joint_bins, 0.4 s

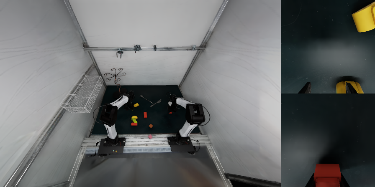R joints 1 102 62 -52 0 3, 296 -300 25, -2 0 -100, -4 -100 0, 31. L joints -23 105 77 -61 0 -23, 310 179 70, 1 -1 -100, 1 -100 1, 53. Camera -133 65 886, 64 -1 -77, -2 -100 0

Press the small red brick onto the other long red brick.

145 120 142 106 128 144 0 128 128 128 128 128 128 147
